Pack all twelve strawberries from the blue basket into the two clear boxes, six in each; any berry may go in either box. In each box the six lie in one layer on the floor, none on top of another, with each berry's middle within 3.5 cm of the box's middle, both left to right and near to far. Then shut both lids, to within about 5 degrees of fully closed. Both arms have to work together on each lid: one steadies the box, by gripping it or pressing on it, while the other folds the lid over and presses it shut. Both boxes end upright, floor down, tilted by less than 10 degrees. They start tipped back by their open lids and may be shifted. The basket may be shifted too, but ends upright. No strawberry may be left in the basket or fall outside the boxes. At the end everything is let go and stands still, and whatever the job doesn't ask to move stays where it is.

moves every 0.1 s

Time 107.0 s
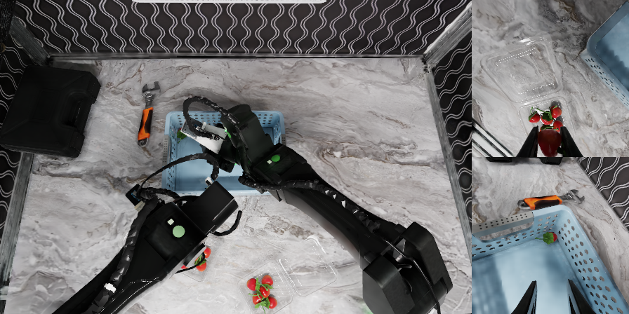C571 R482668318439565544540477589031 L468664263474595515566506575021

R480486513505493506500 L495498480494489505500
R480486513505493506500 L497497481495491505500
R482487512505493506500 L497496483496492504500
R484489509504494506500 L497495484496493504500
R484490509503494505500 L496495485496494504500
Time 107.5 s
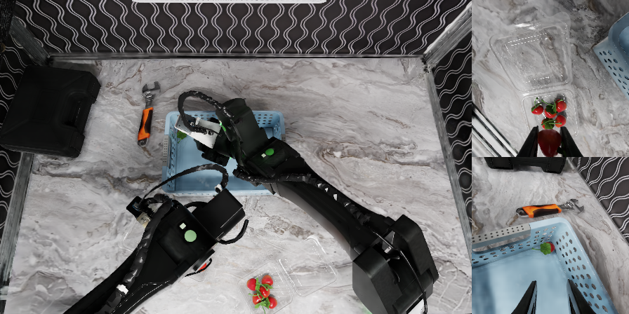C571 R478667321436563544537475590031 L470665259473596510559508581021

R484489510504494505500 L496495485496494504500
R484489509504494505500 L496495486496495505500
R488490505502495505500 L495494488496496505500
R490491503502495505500 L493494490496498505500
R491491503501496505500 L492493492497499505500
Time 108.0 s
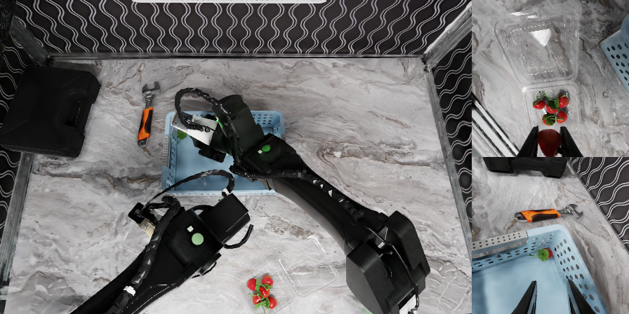C571 R476667323435562544535473590031 L471666257472596507555509583021

R492491503501496505500 L491493493497499505500
R492491503501496505500 L491493493497500505500
R492491503501496504500 L491493493497500505500
R493492503502497504500 L492494494497500504500
R495494502501498503500 L493496495498500504500
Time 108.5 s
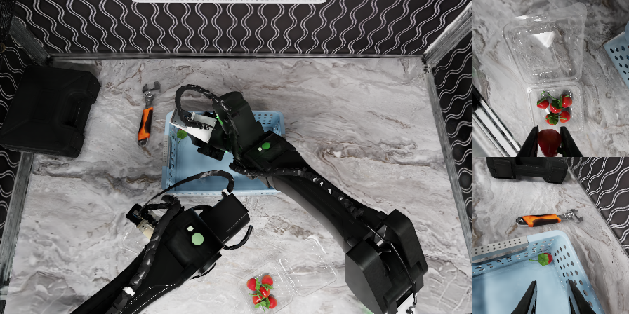C571 R475665324432560542533474591031 L470664255470595505554512583021

R497496500 L495498497498500503500
R498497501 L497499498
R499498502
R500498502
hold
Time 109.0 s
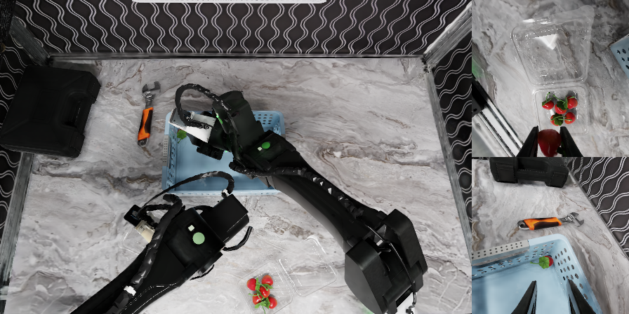C571 R474665324430558542533474591031 L469664254468595503553515583021

hold
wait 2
R496513503500501499507 L501514501504502497500
R491526507500502499507 L502527501507504495500
R487538510500502499505 L502539501510506493500
R486544511 L506540504512507490500
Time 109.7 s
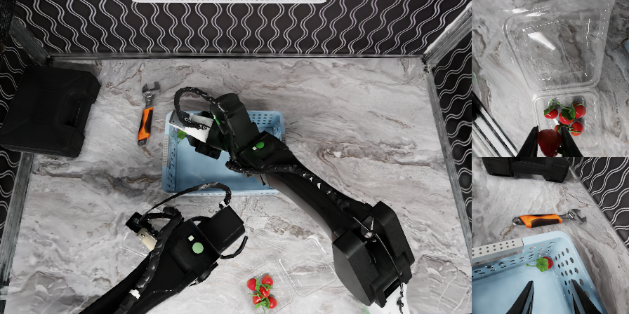C571 R472673326431559542533474591038 L467673252469595506556513582021

R489528507 L510526509512506490500
R487518507 L512523512510504491500
R484509507503502502500 L511522512507503493500
R482509508503502502500 L507524508505502495500
R486511503 L504519505503502497500
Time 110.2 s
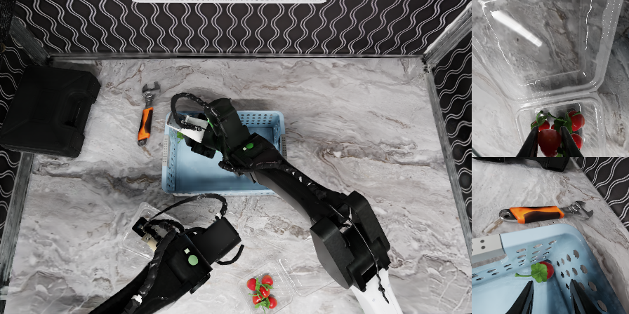C571 R469682331431558544535473590038 L469682253475596515559503581021

R488514501 L504518505502502498500
R490512501 L503517504502502498500
R490509501 L501517503
R491509500 L500515502
R491509499 L501514502
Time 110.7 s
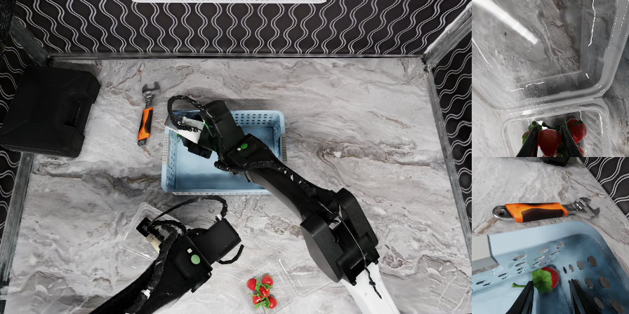C571 R466687332432558544535473590038 L470687254477596516559501581021

R491509500 L500513502
R491509500 L499514501
R492509499 L499513501
R493506498 L499510501
R495504497 L499507501
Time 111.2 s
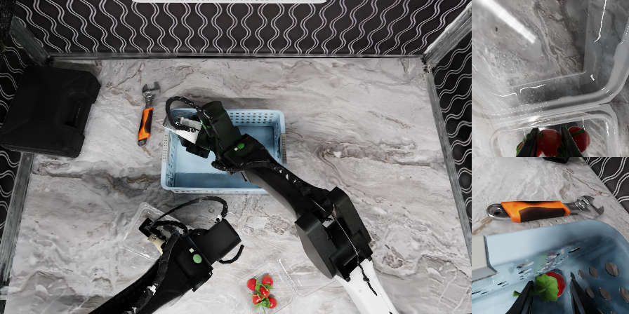C571 R465689333432558544535473590038 L470690254477596516559500581021

R495502496500501500495 L499505501501502500514
R495502496500501500495 L498505500500502500507
R495502496499501500492 L498504500
R496503495499501500492
R496503496499500499492
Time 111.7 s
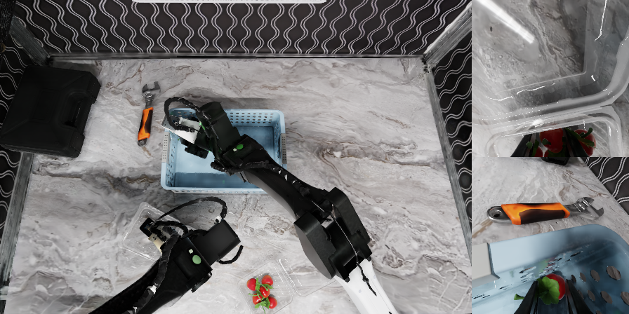C571 R464689333431558544535473590028 L470691255478596517560500580028

R498503497499500499492
R500503498499500499492
R501503499499500499492
R501502499499500500492
R501502499499500500495
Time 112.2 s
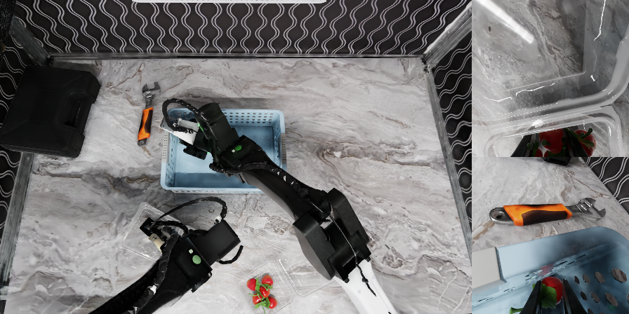C571 R464689332432558544535473590021 L470692255478596517561500579028

R501502499499500499495
R501502499500500499506
R501502499
R501502499
R501502499
R501502499
R505494496 L500490499
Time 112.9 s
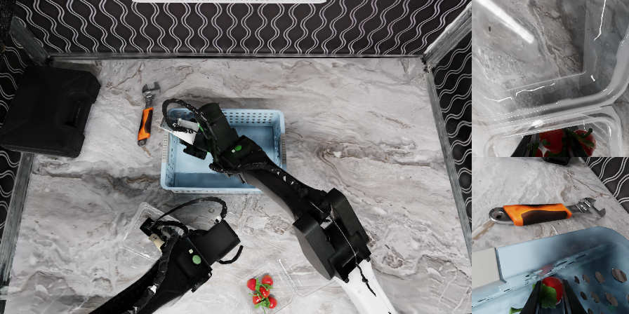C571 R463689332432558545536473590021 L470692255478596517561500579028

R509486493 L500480499
R517472487 L500462499
R523458483 L503445502
R529440481500497497500 L503441502505505498495
R531423483501495496500 L499445499507510500495
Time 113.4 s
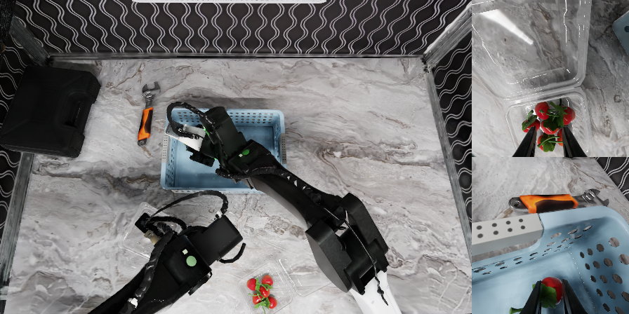C571 R470684325434563541533475591021 L471678256479596519562497579025

R522432490503495498500 L494465496505509503492
R524439488502493495500 L495469498507514503492
R526452482499491491500 L497468501510517502492
R529462473496489487500 L494466502513521501492
R529457469498489488500 L489468502515523501494
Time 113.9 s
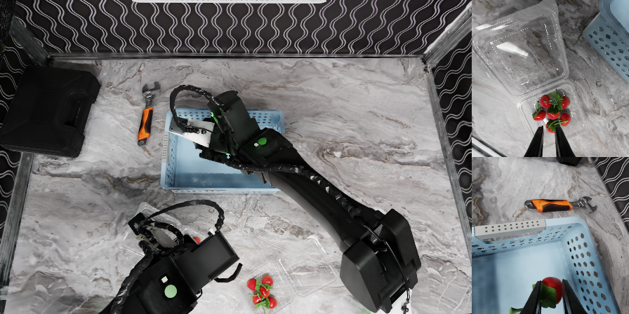C571 R477669320439571535523473594021 L469667254482593532575492565010

R528457464499489490500 L479477501515524502495
R527462461500489491500 L474483502515525503495
R527475457499489490500 L472488504516525502495
R528488455498490489500 L471490506517525501500
R525494453497490489500 L470492507518525501500
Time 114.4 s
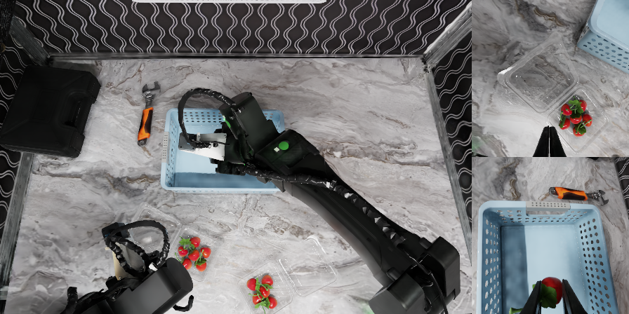C571 R487661307446579527509474596021 L455664251491586550591486540000

R523494452498490489500 L472492507518526501500
R522490453499490490500 L474491507518527501506
R523488455500490490500 L477491506517529501500
R524488456500491490500 L480492505517531501500
R525490456499491490500 L483492504517534502500
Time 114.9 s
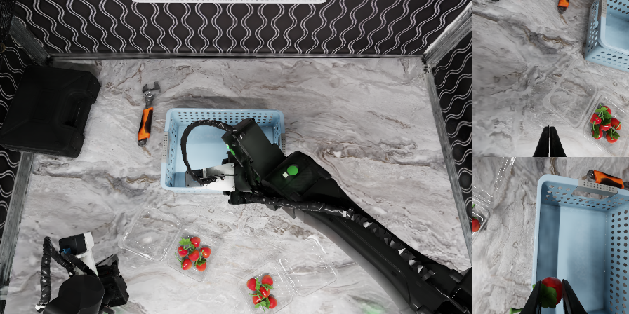C571 R494661290455587518494477597021 L437665251501576565597482519000

R526493455499491490500 L489494504517538503500
R526494455498491489500 L496493504519542503500
R526494454498491489500 L507496505521548503500
R526494455498491489500 L514498506524550503500
R527496454498491489500 L517503508527550503500
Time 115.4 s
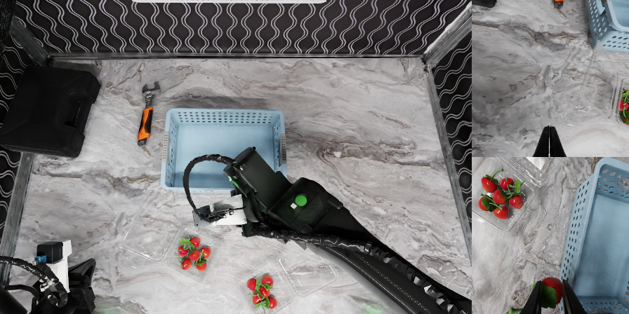C571 R501662274466593511480481596021 L426671249518572567598482493000

R528497454498491489500 L514505509530547503500
R528498454498492489500 L513508510533543505500
R528498455498492489500 L510510512535538507500
R529498455498492489500 L506513513536533510500
R529499456498492488500 L499515514536529511500
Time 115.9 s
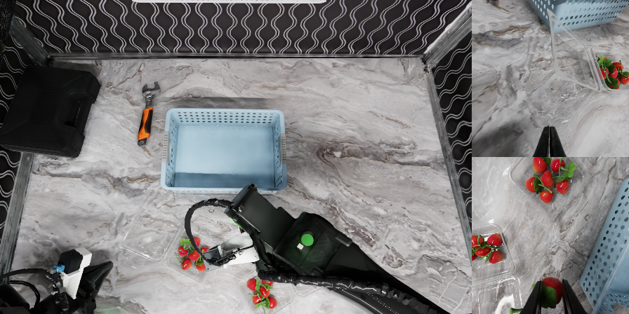C571 R509663258477597506467486594021 L432683247554556563583478448000

R530499455497492488500 L495506514531519512500
R530500456497492488500 L492497515526511512500
R525499468498495491500 L488488516522504513500
R524499471498496492500 L491488514516501507500
R523498473498497492500 L493488511512500503500
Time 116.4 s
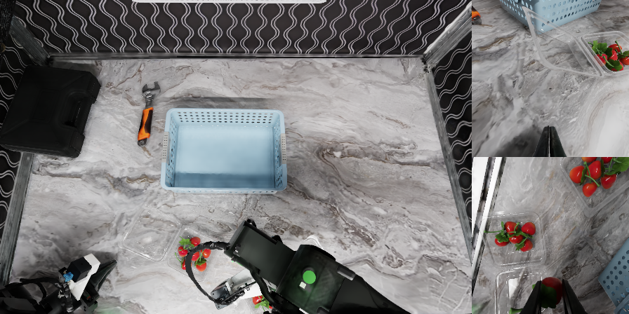C571 R514664246487599504458491590021 L432686248559551562575493434000

R523499472498497492500 L494488511510499502500
R520497478498498494500 L495490509508498501500
R519498481498499495500 L496492507505498500500
R518497483498499495500 L498495504
R518498482498499495500 L499498502
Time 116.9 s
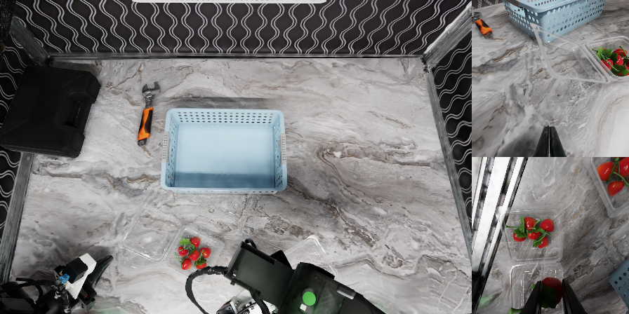C571 R518665240493600502453495588021 L430684251558546567575501434000

R517497483498499495500
R517497485498499496500
R517497485498499496500
R517497485498500496500
R516497486498500496500
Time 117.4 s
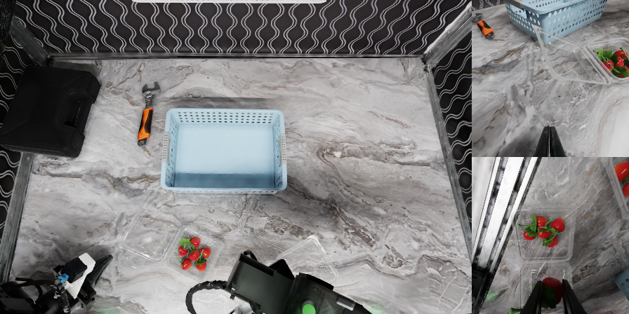C571 R520665235497600501451497587021 L430683251558546568576501435000

R515497489498500497500
R514497492499500497500
R513497493
R512496494
R512496494
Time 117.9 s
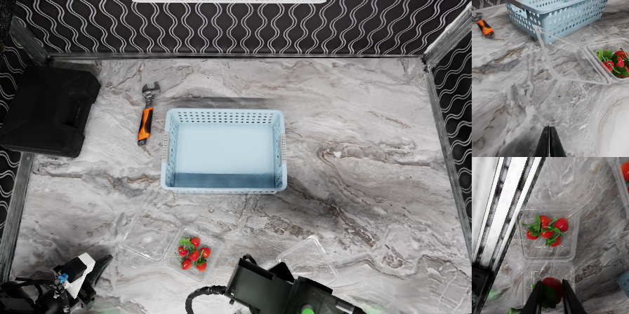C571 R520665234498600502450498587021 L430683251558546568576501435000

R512496494
R511497495
R507499496
R504500498
hold
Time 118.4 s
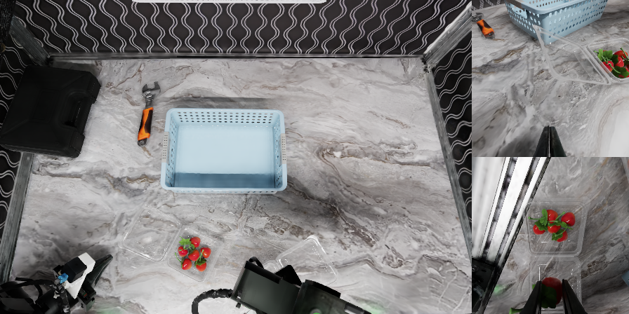C571 R523664233500600501450499587021 L430683251558546568576501435000

hold
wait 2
R498511499
R498522498
R496532497
R491535499500500503500
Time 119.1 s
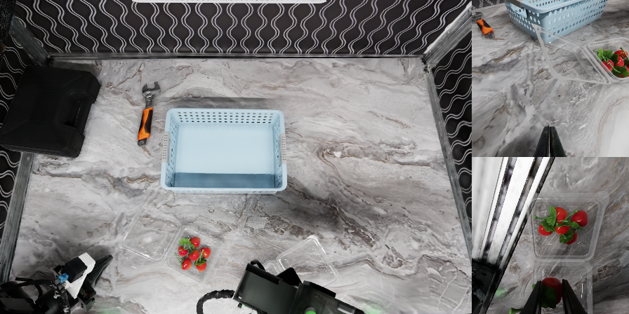C571 R526671231503600499450502587021 L430684251558546567576500435000

R487537501501500505500
R485539503501501505500
R485536503501500505500
R484531503501500505500
R485525504501500505500
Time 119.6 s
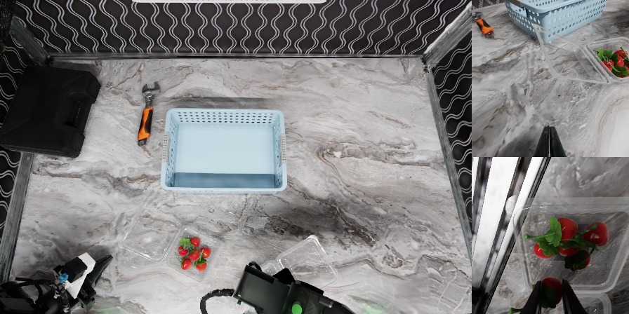C571 R526683231503600499451502587021 L430684251558546567576500435000

R486522503501500504500
R488518503500500504500
R490516502500500503500
R491511501
R492508501
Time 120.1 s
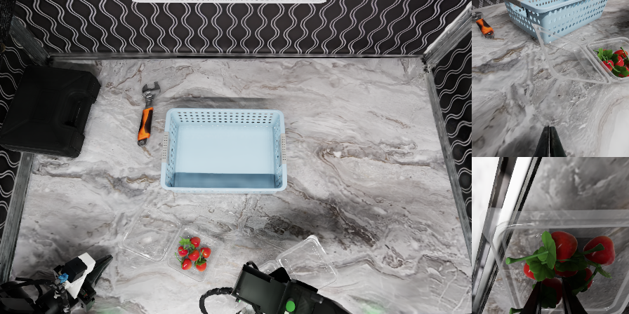C571 R524689232501600500451500587021 L430684251558546567576500435000

R493505501
R494505500
R495505500499500501514
R495504500499500501507
R496493499
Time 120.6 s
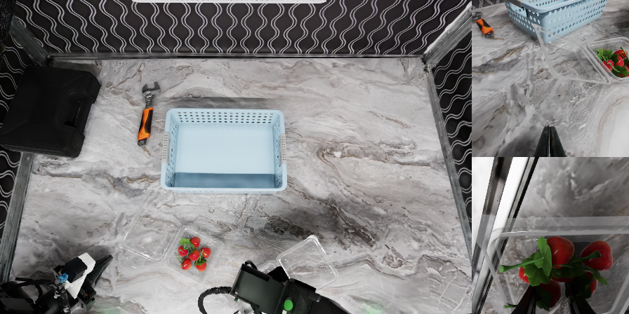C571 R523690232500600500451500587030 L430684251558546567576500435000

R497480499
R498460499500499501500
R497441500
R498431500505492506500
R502432499507486507500
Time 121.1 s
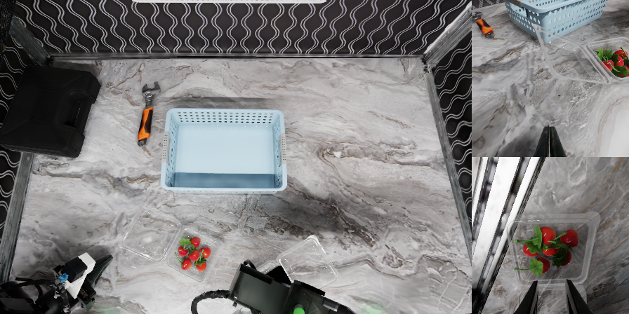C571 R520677233496600502451496587028 L430684251558546567576500435000

R500447503509480507500
R491459511511478506500
R479476521512478506500
R470486527512479507500
R464493531512480508500
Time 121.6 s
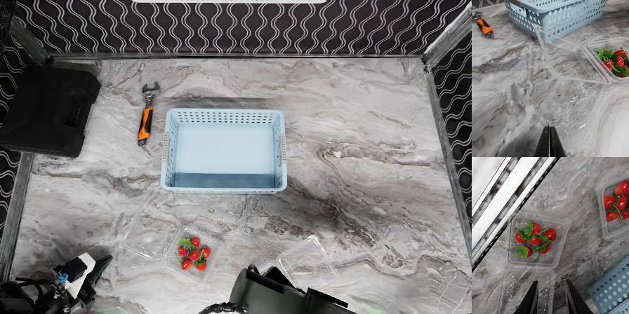C571 R515664235485598509431483570028 L430684251558546567576500435000

R459496534513481510500
R468492528511487509500
R469493527511487510500
R470494526511488510500
R470496526510488510500
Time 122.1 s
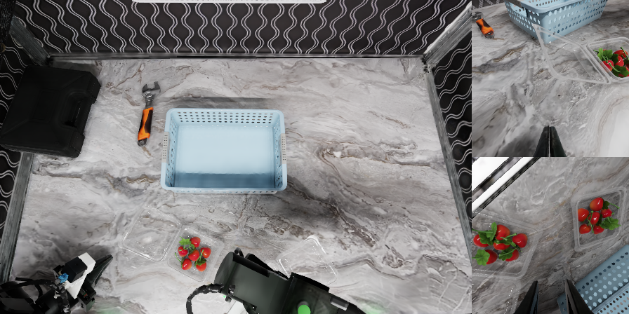C571 R505666243475596514422472556028 L430684251558546567576500435000

R476495521508491508500
R480498516507492508500
R483500513506492507500
R486503511505493507500
R489506510504494505500
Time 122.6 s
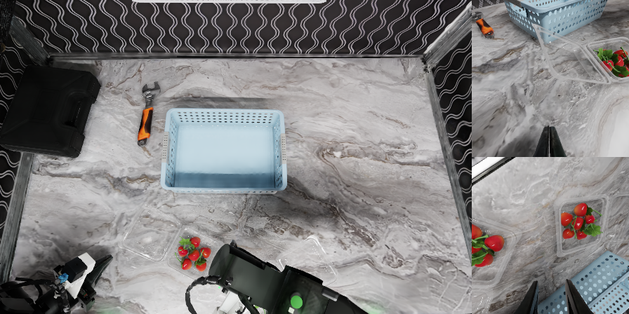C571 R500668246468593517419464547028 L430684251558546567576500435000

R491506509504495504500
R490505509504495504500
R491505509504495505500
R492505509504496504500
R493502508503497504500
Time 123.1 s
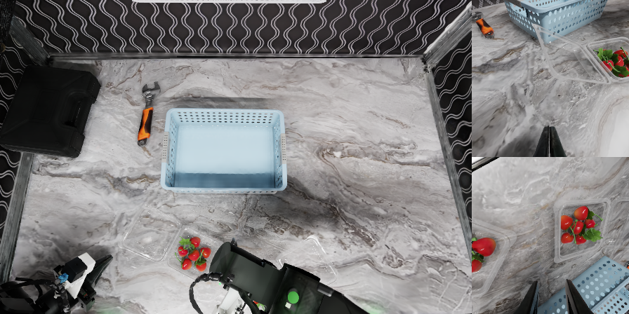C571 R498671247465592517418461541028 L430684251558546567576500435000

R493499507503498503500
R495498506502499503500
R497498506
R497498505
R498498505
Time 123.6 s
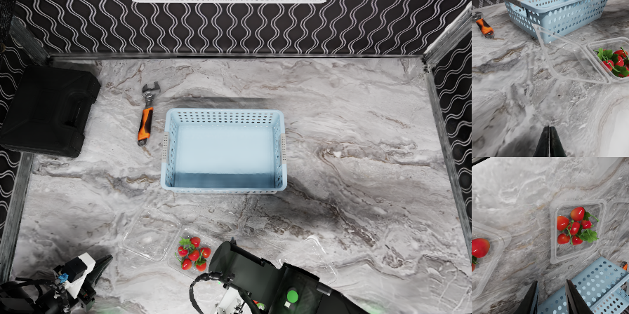C571 R497671248463591518418459540028 L430684251558546567576500435000

R498499504
R499499503
hold
hold
hold
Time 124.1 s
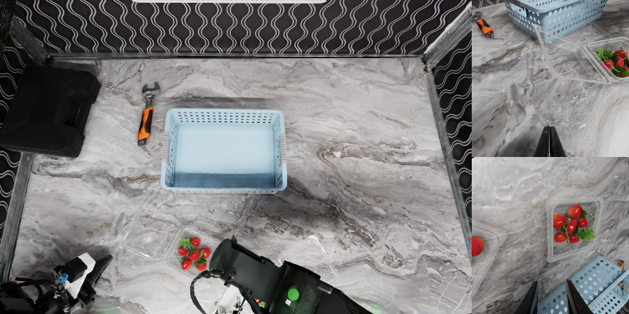C571 R497671249462590518419457539028 L430684251558546567576500435000

hold
R498506501
R495512502
R491522505
R488527507
R485528508
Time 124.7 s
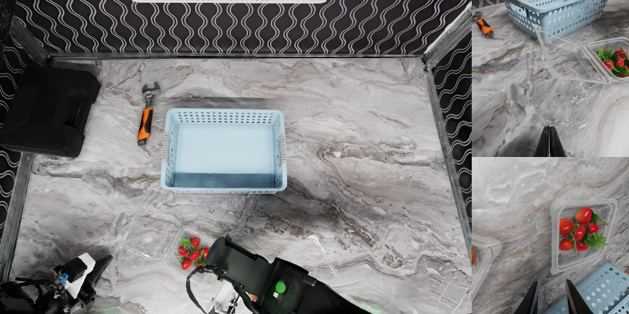C571 R495677250463591517418459540028 L430684251558546567576500435000

R484526509
R485519508 L503505504
R486514507 L506510508
R489510506 L511516515
R491508505 L511518521
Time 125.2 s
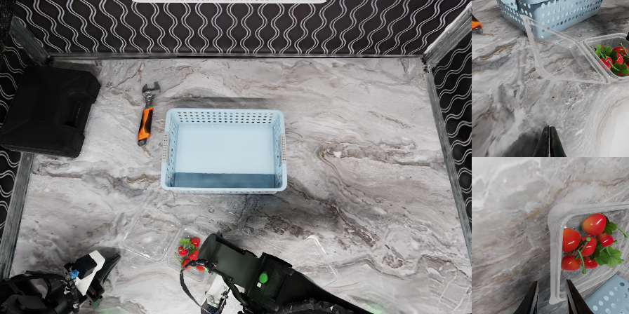C571 R491687252463591518418459540028 L435688251560548564574498432000

R494505503 L508512527503497501500
R496502502 L503504531505495501500
R498500501 L499498532505494502500
L497496530505494502500
R499500500500500500495 L494495524505494502500
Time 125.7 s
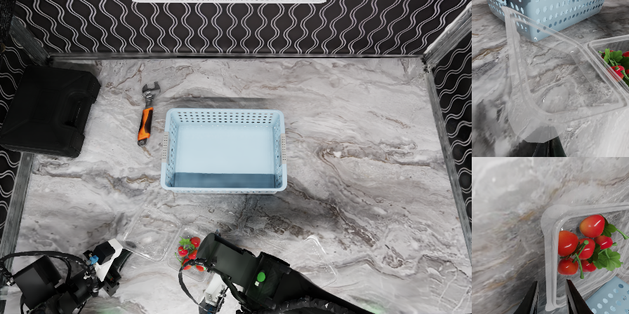C571 R490688252462591518418458539027 L440692258561547564573496432000

R499500500500500500495 L492496517504495502500
R499500500500500500494 L492496511503496502500
R500500500500500500494 L494497507503498503500
R500500500500500500494 L497488505502499503500
R499500500500500500494 L498479505503500503500
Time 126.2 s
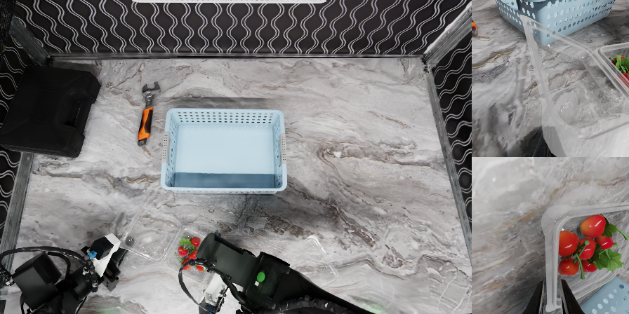C571 R490688252462591518418458539017 L439690260558546567576499435000

R499500501500500500494 L503467503502502503500
R499500500500500500494 L507464500498503502500
R499499501500500500495 L516465494493507502500
R499498501500500500495 L522470490490511502500
R499498501500500500495 L529477486487513503500
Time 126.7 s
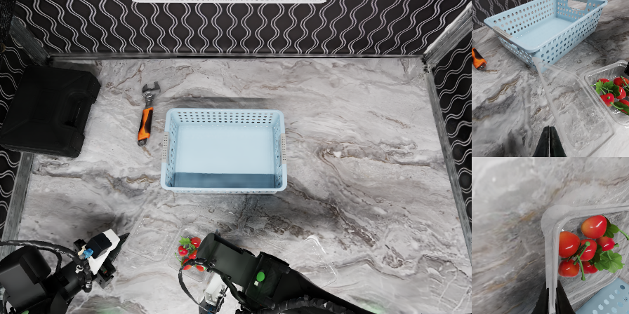C571 R490689252462591518418458539007 L442675262560546565570508429000

R499498500500500500495 L532480484488513505500
R499498500500500500495 L535485483489513507500
R499498500500500500495 L534486486491512508500
R500498500500500500507 L533492488491512509500
L533496491492512509500
